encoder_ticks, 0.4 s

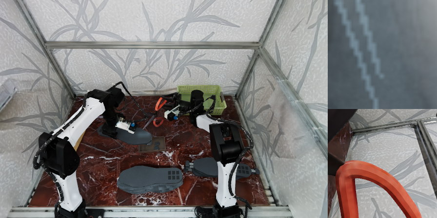R joints 12 121 79 36 -60 -86, 499 -59 209, 33 94 -5, 17 -1 99, 56. L joints -21 111 106 -84 2 83, 341 167 164, 0 -4 -100, -97 25 -1, 65. Camera -124 -59 888, 64 0 -76, 0 -100 0
2180,3425,2947,2459,1369,1073,56,1812,3310,3259,1087,2067,2996,65

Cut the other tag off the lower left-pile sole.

2199,3388,2930,2406,1489,1160,15,1717,3240,3140,1139,2075,2851,24
